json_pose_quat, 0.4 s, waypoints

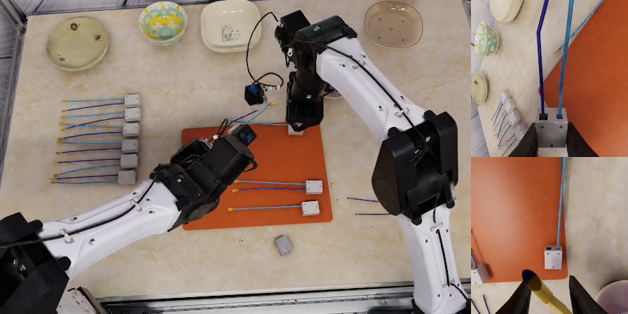R 407 -86 66, -5 7 -100, 100 -6 -6, 42. L 320 110 87, 70 11 -71, -53 -60 -61, 24. Camera 6 12 853, 37 4 -93, 1 -100 -4
{"right": {"position": [0.407, -0.086, 0.066], "rotation": [0.042, -0.728, -0.685, -0.004], "gripper": 0.042}, "left": {"position": [0.320, 0.110, 0.087], "rotation": [0.213, -0.836, 0.395, -0.315], "gripper": 0.024}}

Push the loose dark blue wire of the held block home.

{"right": {"position": [0.411, -0.088, 0.047], "rotation": [-0.006, -0.724, -0.689, 0.009], "gripper": 0.043}, "left": {"position": [0.309, 0.128, 0.094], "rotation": [0.126, -0.907, 0.259, -0.308], "gripper": 0.000}}
